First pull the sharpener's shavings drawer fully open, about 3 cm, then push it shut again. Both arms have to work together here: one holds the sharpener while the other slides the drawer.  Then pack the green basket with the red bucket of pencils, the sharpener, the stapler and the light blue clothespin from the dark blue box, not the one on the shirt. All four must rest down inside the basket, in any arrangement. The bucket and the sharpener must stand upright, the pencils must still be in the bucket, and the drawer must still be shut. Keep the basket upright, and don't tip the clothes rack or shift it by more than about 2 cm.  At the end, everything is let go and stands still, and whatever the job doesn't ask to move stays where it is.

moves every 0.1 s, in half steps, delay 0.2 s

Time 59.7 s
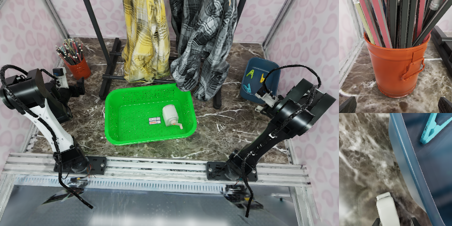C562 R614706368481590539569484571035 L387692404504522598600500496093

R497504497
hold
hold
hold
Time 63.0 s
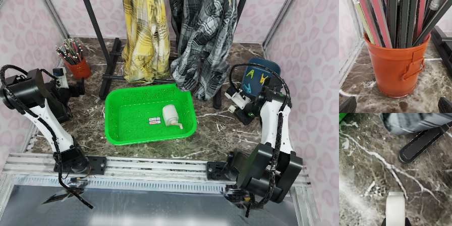C562 R570681350479591536572490568017 L387692404504522598600500496093

R425484489497524503490
R428484494499526502490
R428484503501528502490
R430480508503528503490
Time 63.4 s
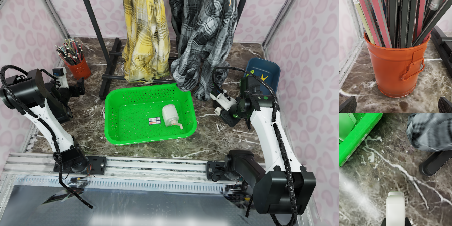C562 R553679346478592532572493569017 L387692404504522598600500496093

R427476520507530504490
R423472531512530505490
R418470541514528507490
R415468545517528508490
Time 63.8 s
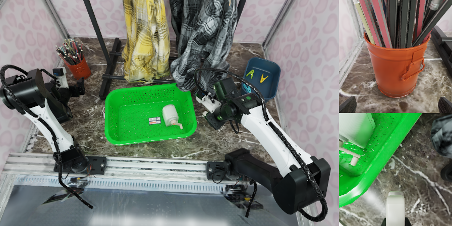C562 R540680342480594527574496567017 L387692404504522598600500496093

R413468546517526510490
R409468545518524512490
R406468544516524512490
R402468543516522514490
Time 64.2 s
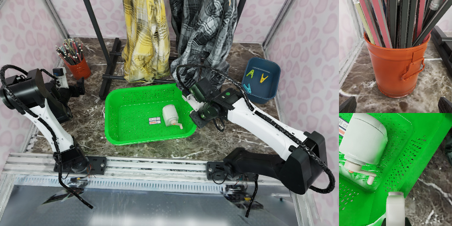C562 R527680344483595527577496563017 L387692404504522598600500496093

R399468541516522514490
R399470539514520515490
R399470539514520515490
R396470538514518515490
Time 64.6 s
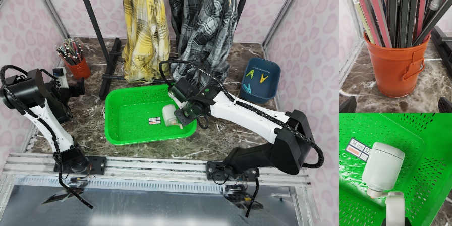C562 R515680346484595528580496560017 L387692404504522598600500496093

R398470536514516513490
R397470534512516513490
R397472532512516513490
R398474529512516513490
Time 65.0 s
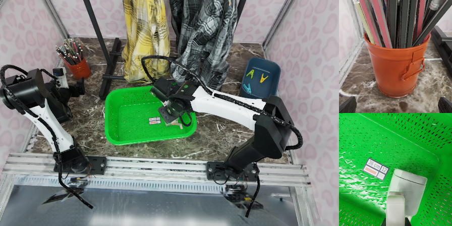C562 R499679349485595529583496556017 L387692404504522598600500496093

R400476527511516511490
R403476526509514510490
R405476523509514510490
R407478523508514508490
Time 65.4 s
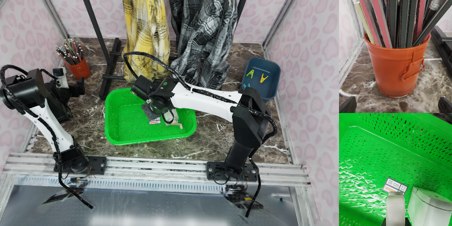C562 R484679351483594530585498553017 L387692404504522598600500496093

R406482521508514508490
R408486518508514506490
R420510517508512506490
R432528516507512504490
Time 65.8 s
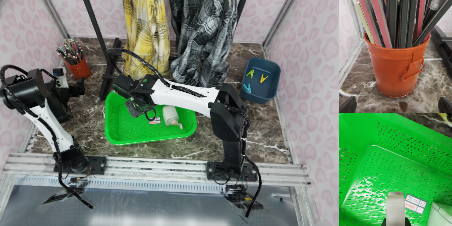C562 R469678354482594531587500550017 L387692404504522598600500496093

R456552514507510504490
R465562516508508508490
R475562515511508510490
R477560514511506510490
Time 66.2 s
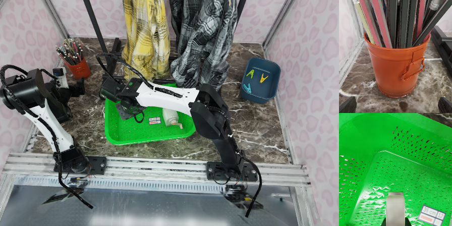C562 R461686354485594530588499548017 L387692404504522598600500496093

R476548517511506511490
R474538517511504511490
R476526517511504511490
R476522517511504511490
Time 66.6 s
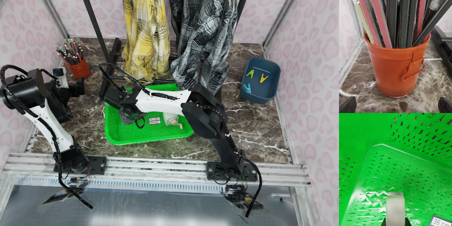C562 R461698354486594529588499547017 L387692404504522598600500496093

R479516516511504510490
R481516513510504508490
R483512513510504508490
R485514512510506506490
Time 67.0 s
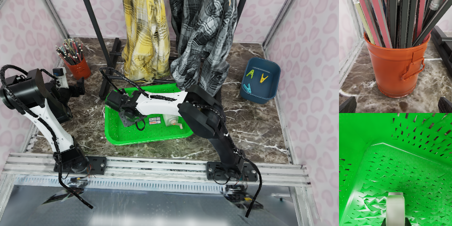C562 R460702354484594530588500547017 L387692404504522598600500496093

R487514512510506506490
R487516512510504506490
R487510512510504506490
R487504512510504506490
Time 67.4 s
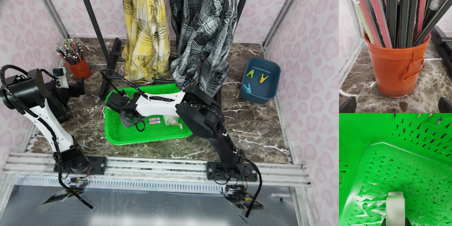C562 R460705354483594531588501547017 L387692404504522598600500496093

R485498512510504506490
R487498512509504504490
R489498511509504504490
R489498511509504504490
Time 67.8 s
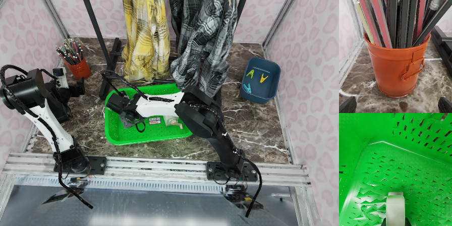C562 R459706354483594531588501547017 L387692404504522598600500496093

R490498509507504504490
R491498506505502503490
R495496503
hold
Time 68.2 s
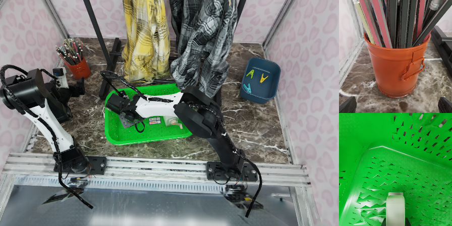C562 R459706355483593533589500546017 L387692404504522598600500496093

hold
hold
hold
R499498498500500500515
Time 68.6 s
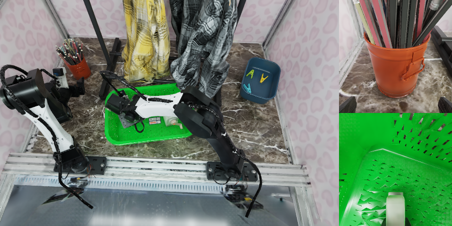C562 R458706356482592535589500545017 L387692404504522598600500496093

R499498498500500500515
R499498498500500500513
hold
hold
hold
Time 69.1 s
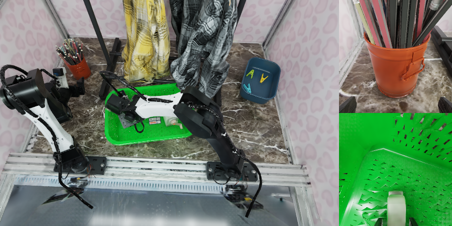C562 R458706356482592535589500545031 L387692404504522598600500496093

R500466500
R500434500
R500394500
R502362499
R521352494
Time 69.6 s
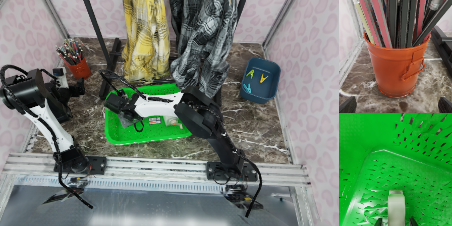C562 R458703356483592535589500545031 L387692404504522598600500496093

R539354492499502502500
R573394485
R590432482495504497500
R604466479493504498500
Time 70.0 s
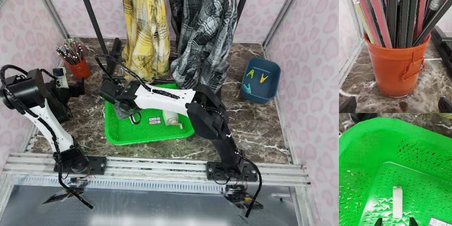C562 R457686356481592535589501545031 L387692404504522598600500496093

R607484482493506498500
R602490485492506502500
R592486488495504505500
R586482488496502509500
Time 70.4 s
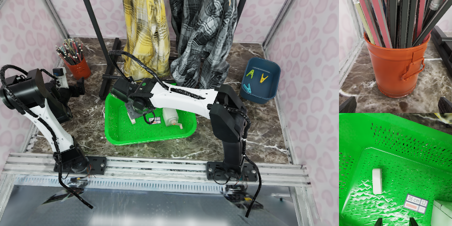C562 R471679353484592535590499543031 L387692404504522598600500496093

R583480486497502511500
R583482486496500509500
R581486487496500509500
R583488484496498507500
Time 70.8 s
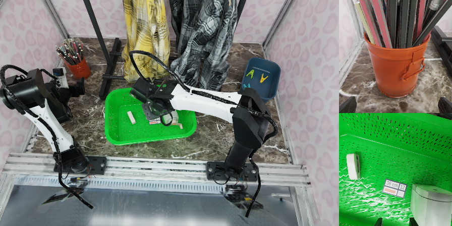C562 R488679351485593533592501539031 L387692404504522598600500496093

R584492482496498507500
R584492482496498507500
R584492480496498507500
R586494479495498505500
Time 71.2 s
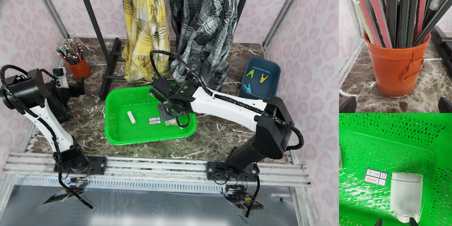C562 R502678349484593533593503536031 L387692404504522598600500496093

R587498477493496504500
R588500474492496502500
R590504472492494502500
R589504468492494502500
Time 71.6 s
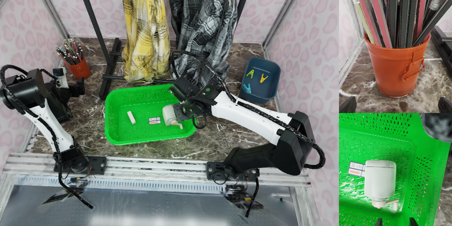C562 R514676348483593533594506533031 L387692404504522598600500496093

R588504466490494503500
R587504469490492503500
R585508469490490503500
R582510474490490503500
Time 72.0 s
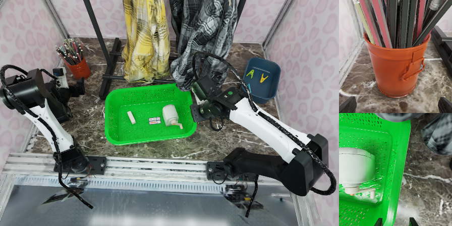C562 R529676346483593533596507529031 L387692404504522598600500496093

R577512479491488505500
R574512491491486505500
R569512496491484506500
R562512508494482508500
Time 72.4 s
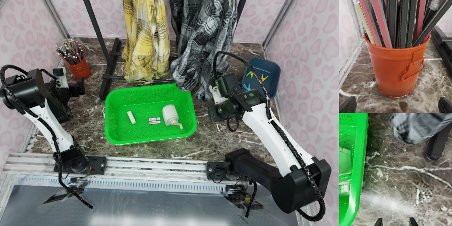C562 R547676346485594532597508522031 L387692404504522598600500496093

R555510519494480508500
R549506535496480509500
R546496548503482510500
R545494559507486511500
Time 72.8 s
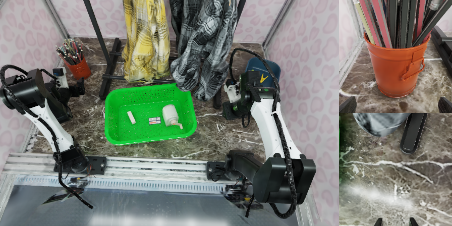C562 R561679349486596526598510519031 L387692404504522598600500496093

R544492565509488510500
R543494569509488510500
R546494571509490510500
R546494571506492509505
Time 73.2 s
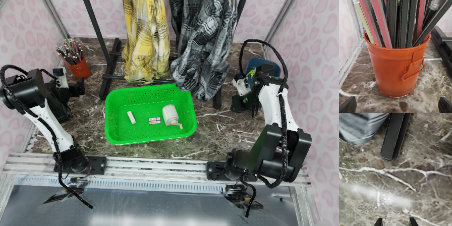C562 R571681357483596523597512520031 L387692404504522598600500496093

R547494568506494509505
R547496568506494509500
R549498566506496509500
R548498564505496511500
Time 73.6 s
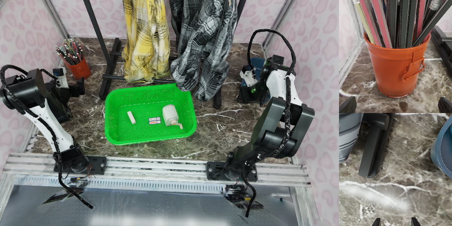C562 R581682368483596522597513519035 L387692404504522598600500496093

R548498564505498511500
R549498561503498512500
R546500558503498512500
R526498536503496512500
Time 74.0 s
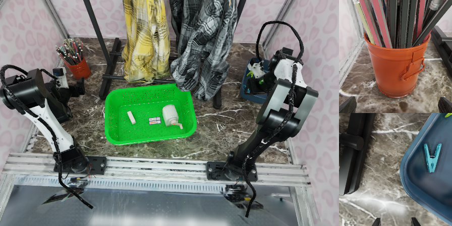C562 R592683379483596523597513518035 L387692404504522598600500496093

R520498528501496512500
R514496523499496513500
R520496530501498512500
R513500519499498513500
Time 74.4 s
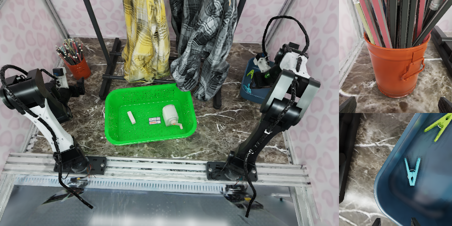C562 R599684387483596524598514517035 L387692404504522598600500496093

R507500511499498513500
R504498507499498513500
R503498510499498513500
R504498507499498513500
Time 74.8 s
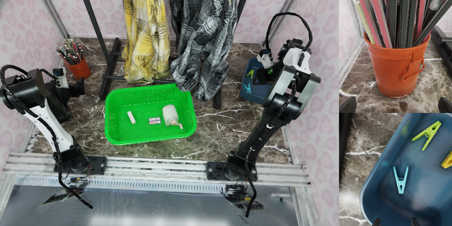C562 R603685392482596524598514516035 L387692404504522598600500496093

R502500506499498513500
R501500504501496512500
R501498504501496512500
R499498504501496512500
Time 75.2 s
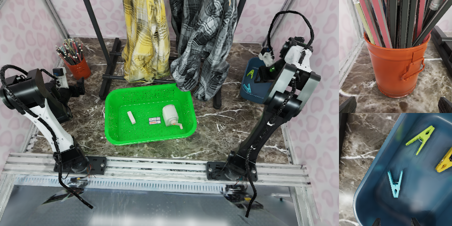C562 R606685394482596523598514516035 L387692404504522598600500496093

R496498501501498512500
R491498496501498512500
R488498493501498512500
R490496494501498512500
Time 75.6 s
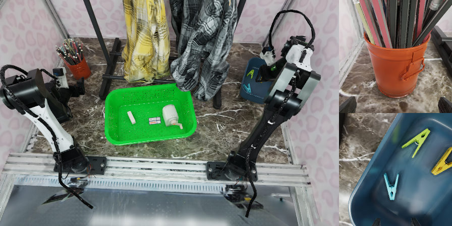C562 R607685396482596523598514516035 L387692404504522598600500496093

R490496494501498512500
R490498494501498510500
R493498498500498506500
R494500500
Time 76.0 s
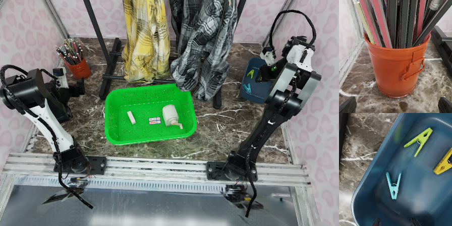C562 R607685395479595523597517516035 L387692404504522598600500496093

hold
hold
hold
hold
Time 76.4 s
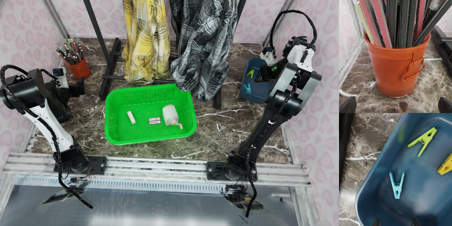C562 R606685395477594523597520516035 L387692404504522598600500496093

R499522502
R495546503
R490572503
R488584503
R493568506
R493554514505500497500
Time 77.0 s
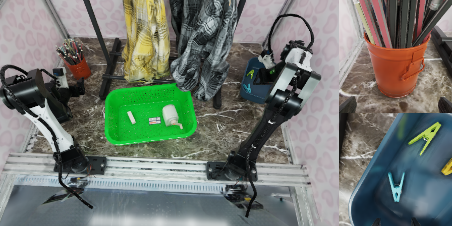C562 R605691394476595522597521516035 L387692404504522598600500496093

R494544516505500497500
R493540514
R493534512
R492530508
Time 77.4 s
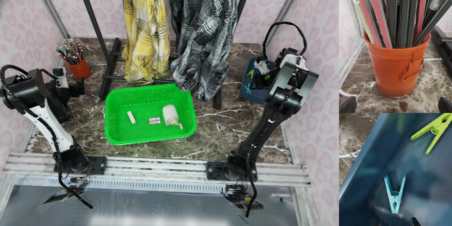C562 R604699395476595522596520517035 L387692404504522598600500496093

R491528506
R491528505
R488530503
R488530503
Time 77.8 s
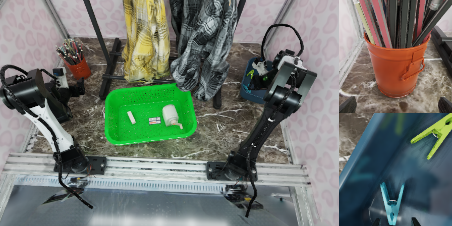C562 R604702396477594523596519518035 L387692404504522598600500496093

R488528503
R490524503
R492518500
R493514498
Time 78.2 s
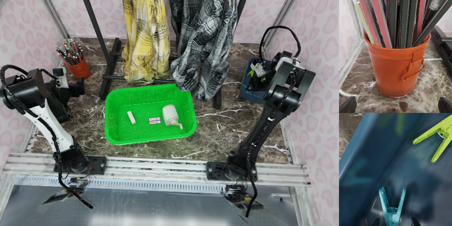C562 R604705397477594523596519518035 L387692404504522598600500496093

R493512498
R493512496
R493512496
R493510496
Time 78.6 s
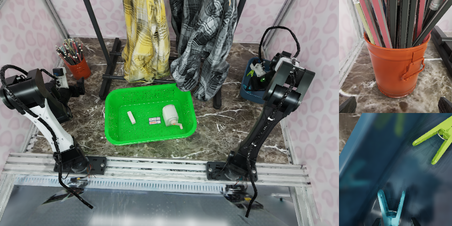C562 R603706398477594524596519518035 L387692404504522598600500496093

R498506499
hold
hold
R499502498499500498464
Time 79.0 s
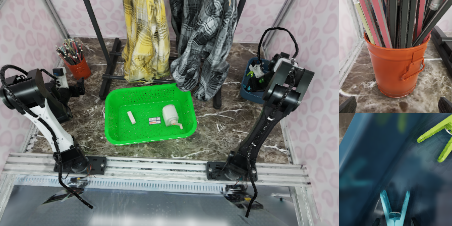C562 R602707397476594523596520517035 L387692404504522598600500496093

R499502498499500498464
R502500499499500498483
R501500498499500498483
R501500498499500498483
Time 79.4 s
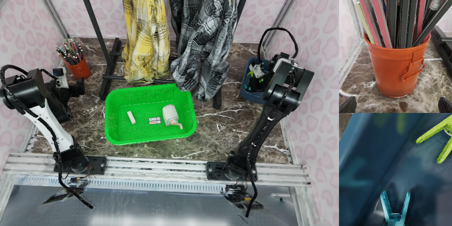C562 R602707397477594524597520517018 L387692404504522598600501496093

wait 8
R504470493 L501504518504500499500
R507442488 L500506537506500500500
R508436490 L500506537506500500500
R512410491 L499508542508498498500
R517384495505498497490 L497506544510498497500
R520370497509498495490 L497506551510498497500
R510368483509498495490 L497504552508498498500
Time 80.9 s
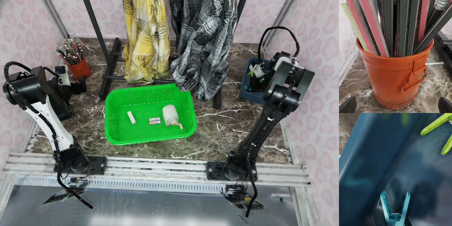C562 R602705395475595519596522516018 L388693409505520598600501495093

R497376464506496498490 L497500552506498498500
R492400463 L498502540
R476422457504496499490 L498510538
R461440448503494497490 L500518537
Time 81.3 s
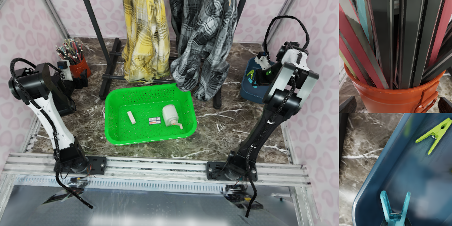C562 R602690393476595521596521516018 L388692418505514599600502495093

R446452436503494497490 L499522544495498497500
R439456435503494497490 L502524545493498496500
R437460442505494497490 L500524539488498495500
R439464448507494496490 L501520535484498496500
